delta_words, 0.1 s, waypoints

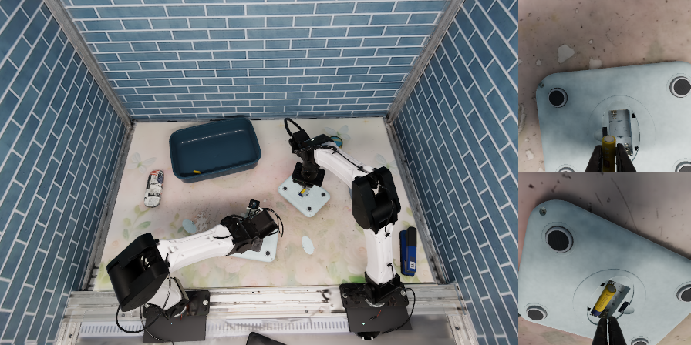R 159 926 495, 0 100 0, 94 0 -34, 0. L -47 922 306, 4 92 38, 97 5 -24, 9. Camera 980, -1 86 51, 100 1 0

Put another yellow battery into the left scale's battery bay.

R right 1 away 1 tipaway 0 L right 6 down 14 away 7 tipaway 3 ccw 5 tipright 3 close 7
